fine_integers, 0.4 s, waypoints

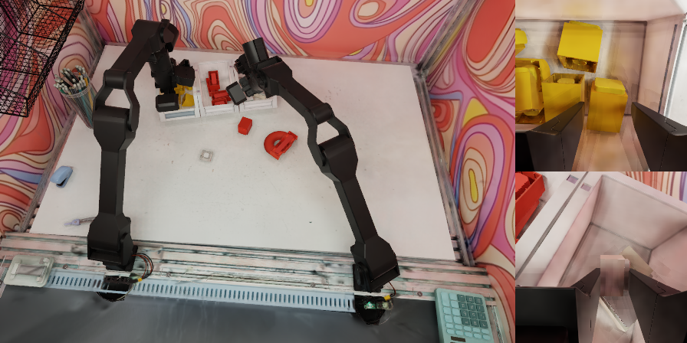R 564 26 56, 63 24 -74, 55 -81 21, 19. L 473 268 46, -2 0 -100, -97 -24 2, 40. Camera -159 -29 811, 47 2 -88, 8 -100 2
56394,2579,5587,-27443,-9739,-11302,1892,47272,26848,4625,24651,-19290,-186,3959

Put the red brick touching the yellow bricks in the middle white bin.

56403,2598,5473,-27444,-9741,-11298,3392,47274,26856,4623,24665,-19274,-182,3943
